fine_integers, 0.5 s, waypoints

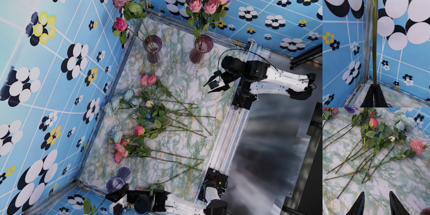R 242 -193 235, 49 58 -65, 77 -64 1, 35. L 507 454 295, 93 36 -7, 36 -92 14, 4. Camera 405 40 1210, 2 -6 -100, -93 -36 0
24206,-19297,23479,-23317,-10937,-10812,3537,50727,45440,29477,-21173,-5527,-20362,366

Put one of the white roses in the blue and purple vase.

24186,-19272,23479,-23298,-10939,-10805,3572,50936,45237,27653,-21338,-5426,-20276,3594
